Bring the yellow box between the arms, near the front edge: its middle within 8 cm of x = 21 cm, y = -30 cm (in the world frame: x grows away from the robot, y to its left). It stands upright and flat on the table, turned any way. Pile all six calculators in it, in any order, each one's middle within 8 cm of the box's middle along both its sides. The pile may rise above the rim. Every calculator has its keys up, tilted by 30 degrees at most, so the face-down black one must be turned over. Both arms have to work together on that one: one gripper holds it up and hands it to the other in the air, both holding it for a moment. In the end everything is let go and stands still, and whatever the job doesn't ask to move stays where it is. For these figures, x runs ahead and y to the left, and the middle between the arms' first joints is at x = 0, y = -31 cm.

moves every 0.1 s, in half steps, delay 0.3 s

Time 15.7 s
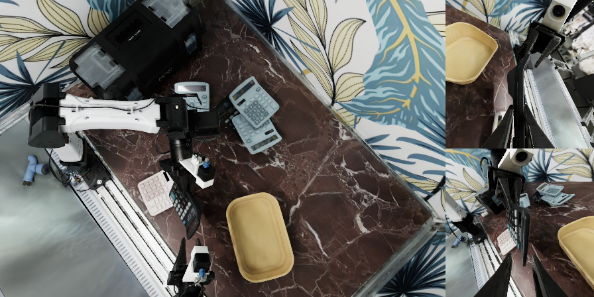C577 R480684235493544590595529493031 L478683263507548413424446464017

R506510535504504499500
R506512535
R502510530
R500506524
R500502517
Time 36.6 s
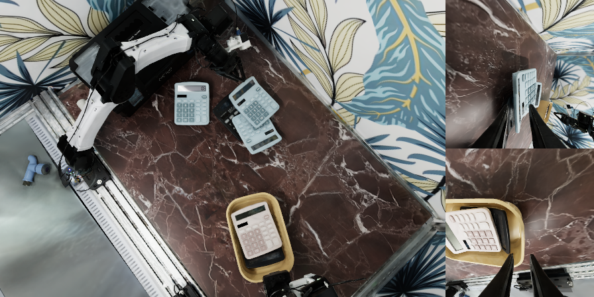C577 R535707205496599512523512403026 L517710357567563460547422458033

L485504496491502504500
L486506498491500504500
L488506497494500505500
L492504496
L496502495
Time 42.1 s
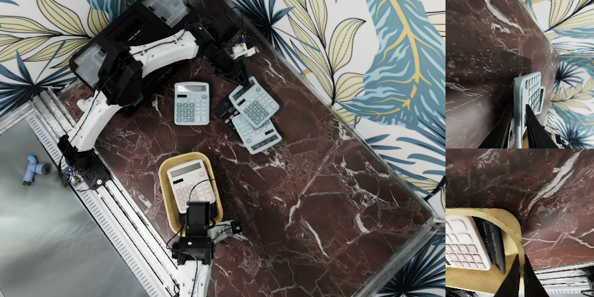C577 R484718238498599510524511404005 L521716354565564459550423460017

R495502511501500502514 L501498502502500499488
R495502511501500502509
R497502510501500502519 L500474500
R499496508503500500510 L499450498
R501476504502502499506 L484438477
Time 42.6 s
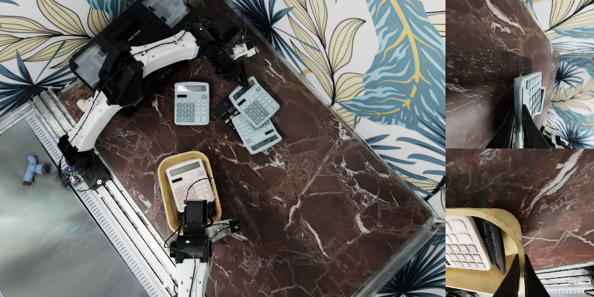C577 R484719239498599510524510403011 L521716354565564459550423460012

R500458500 L469428453498502497490
R502448499 L461424439496504495490
R515442507505500504500 L460414430500506490490
R527436517509500506500 L463418428502508486490
R536432529516498508500 L458422424502508486490
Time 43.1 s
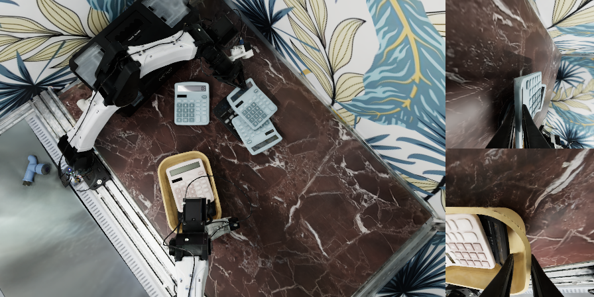C577 R483717241497599511523512403025 L518715351563566459553425461012

R528444524515496507500 L474428450503506483490
R531452532517492507500 L476426450503508483490
R538458539519492509500 L473428446503510483490
R550456555524492510500 L458428429502512486490
R540468545520492508500 L469430441502512486490
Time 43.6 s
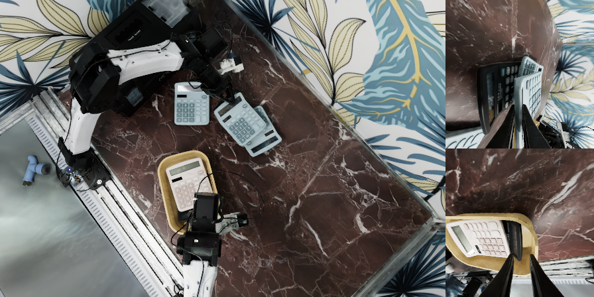C577 R488708246494598518520519404025 L509710337561566455552425460012

R537476552522488506500 L471428439503516483490
R542478558526486506500 L466434436504518485490
R554474575532486507500 L451440422502522489490
R547476562527488503500 L462442437501518487490
R545480566530486503500 L461442432501522487490
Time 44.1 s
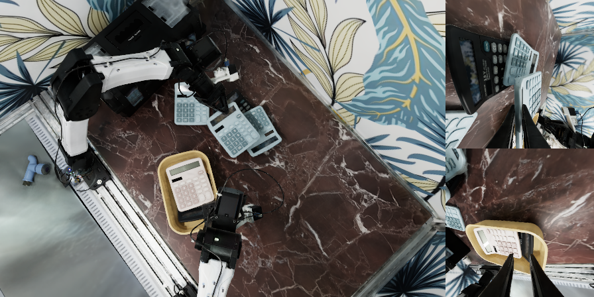C577 R496702253488595528519530406025 L503706327559566453549425456012

R548482569532484504500 L454446430500524490490
R557484579537484503500 L443450415499528491490
R550484565532488499500 L454450430499524491490
R548484566533486501500 L452454426497524490490
R552484571536484501500 L449456426499526488490
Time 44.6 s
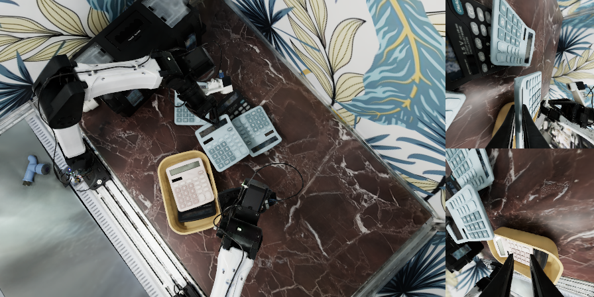C577 R505702263483590540520543412025 L496702315554567448544425450012

R564488582540482503500 L440460413497528490490
R553488563533486501500 L453458428497524490490
R546488560533486501500 L456462433498522487490
R542484558533486501500 L457468440498520487490
R545484562533486501500 L455472438496518488490
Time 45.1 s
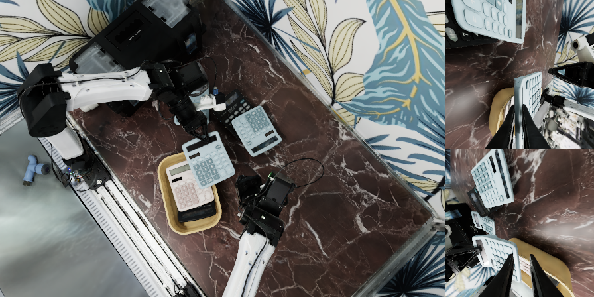C577 R516703274477582552521556420025 L488701302546568442536426442012

R543488553530486501500 L463468445497518485490
R535486541524488500500 L474468454497514485490
R527484537523490498500 L479468464497512485490
R523484532522490499500 L482470468497510485490
R524486530519492499500 L482470471497508485490
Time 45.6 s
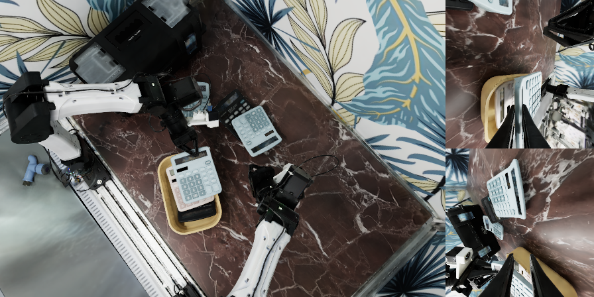C577 R523705282472574561522567429025 L481701292540568439529427438012

R526488526517492500500 L483470473497508485490
R525488524516492498500 L484470475497508485490
R522488524516492498500 L487470475497508485490
R521488522516494498500 L486470478496508488490
R517488517515494497500 L489470481496506488490
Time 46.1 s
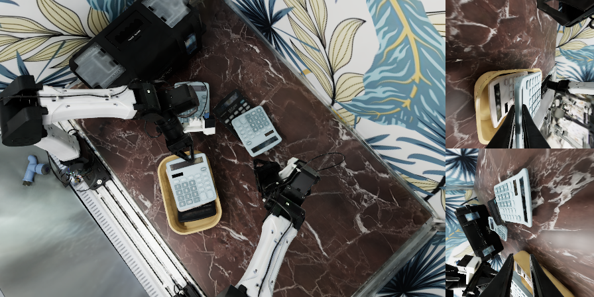C577 R526705286469570564522571434025 L479701288539567437525427437012

R515486514512496496500 L492470486496504488490
R514486512512496496500 L491470487495504489490
R513486511512496496500 L492470489495504489490
R513486511509496496500 L492470489496504491490
R511488509509496496500 L492470489496504491490
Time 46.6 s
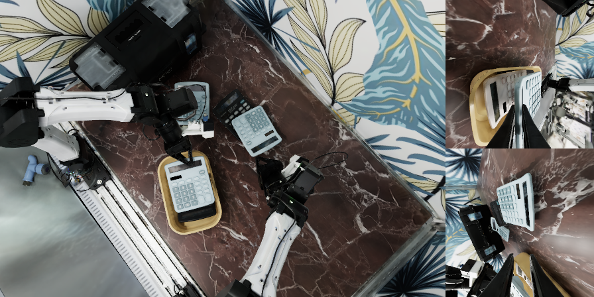C577 R528706288467568566522573436025 L478701286539567437522427436012

R510490507508496497500 L493472490496504491490
R505494504506498498500 L495482489494504495490
R502498503 L495494494
L496502495
L497504500
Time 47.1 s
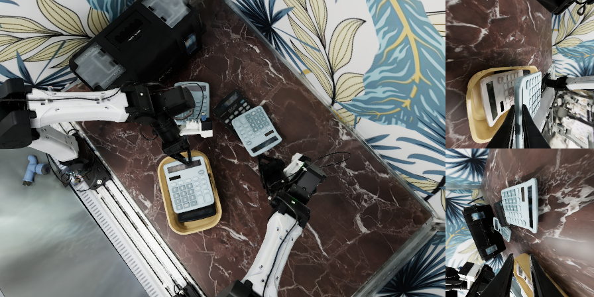C577 R529704289467565568524576439025 L477698286542565437519426436012

L497504500
L498504501
hold
L501504502
hold
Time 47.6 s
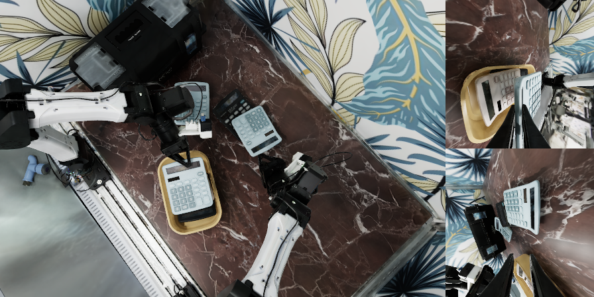C577 R529704290467564569525576440025 L477697285541563435517424437012

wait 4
R513518508507498503500 L500522503
R525536517514494505500 L499540506500498503490
R539554526521492509500 L497554507
R548558532529490509500 L500554507497500500490
R543536536532488507500 L507540510
R539518541537488503500 L511530512500498493490
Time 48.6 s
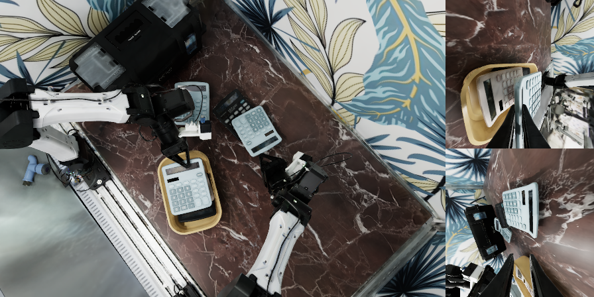C577 R531708291465562570523578442025 L476701284539564434520424438012

R535506541537486500500 L511522509501498492490
R525494531529490499500 L510518507501500492490
R513488518520492498500 L510518507500500493490
R504480509513494498500 L509512506
R501480509510496497500 L506508505
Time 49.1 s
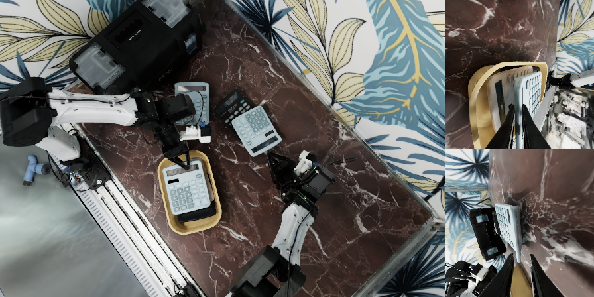C577 R539721296458550576519587454025 L475709285538564434521424439012

R502482506508496497500 L503508508502498499514
R502486506506498498500 L502508506
R502488503 L502506506502498499507
R501492502 L501506509
R501494502 L501506509503498500504
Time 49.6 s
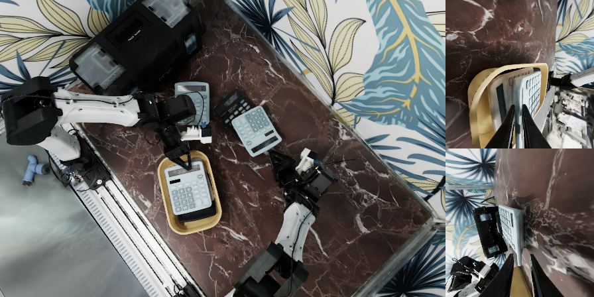C577 R540720297457545578521589460025 L476710284540562433519423439019

R503494500 L500508510504498502506
R503496500 L492496520
L485486531
L484474546506498501500
L487462554510500500500
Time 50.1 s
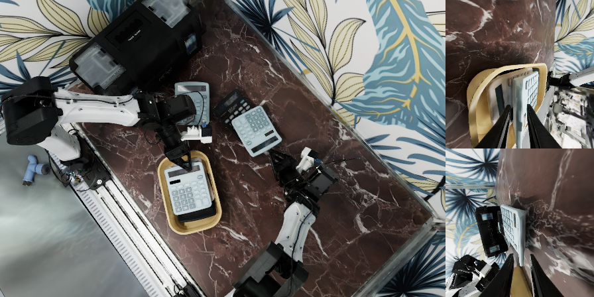C577 R540719297456544578521590461025 L476710285540562432518422440026

L498458568520506500506
L503464579527510503506
L503478576529510506500
L493498579531512512505
L487504581532514514505
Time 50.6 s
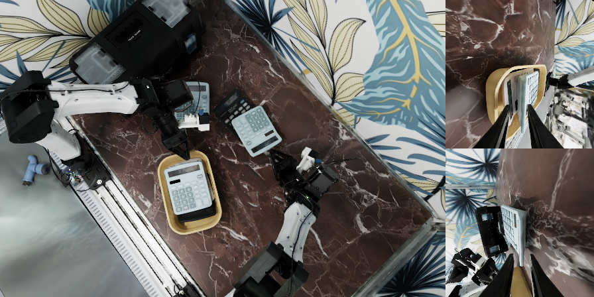C577 R541719297457544578521590461025 L476705294541564435519424438030

L488502590535516511500
L490500596536518509506
L488504595536520509505
L486506594534520510500
L484514593531522509505
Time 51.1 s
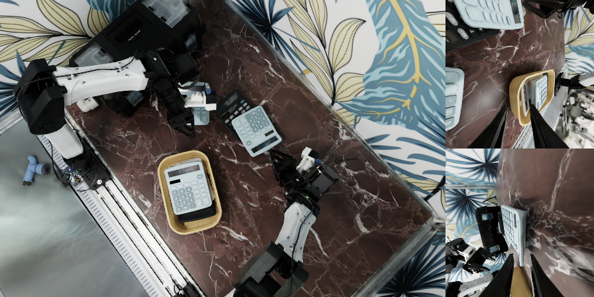C577 R541719297457544578521590461025 L479701311538574444514435425037

L484516593531522509505
L484520593530522508500
L484526593530522508500
L485530592529522506500
L487534591527522507500
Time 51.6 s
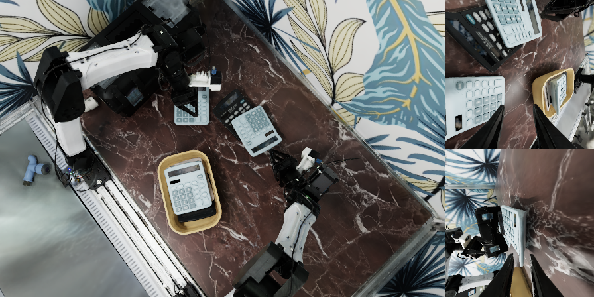C577 R541719297457544578521590461025 L481702329534582454505450414045

L487538584526522508500
L488536573523520508500
L486532559520516510500
L485526548517514510500
L487520539514510509500
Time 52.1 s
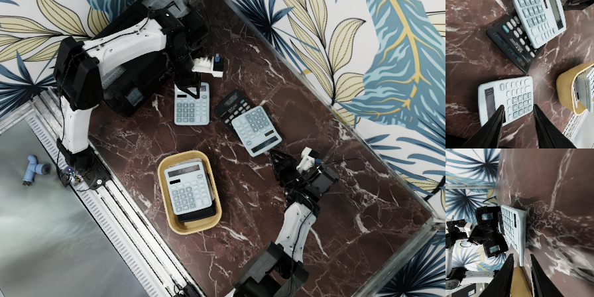C577 R541719297457544578521590461025 L482707346530588463495463407045

L485518533511508509500
L485518531509506509500
L487516529509506509500
L487516527509504509500
L487516527509504509500
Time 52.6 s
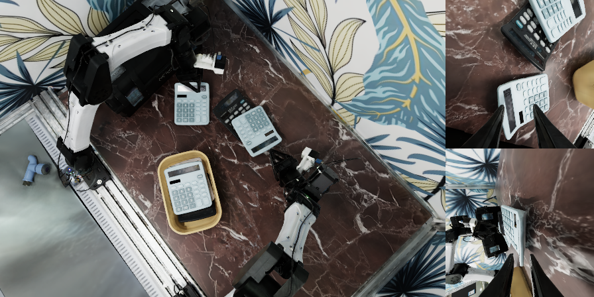C577 R541719297457544578521590461025 L482712353527591467488469406045

L489516525509504509500
L489514525507502510500
L487510519506502508500
L485506513504500509500
L484504512504500509500
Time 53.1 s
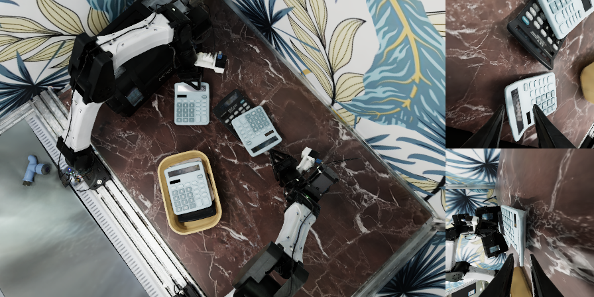C577 R541719297457544578521590461025 L483714356526591469486472405045

L485504511504500509500
L485504511504500509500
L487504509503500508500
L489504505
L494504502
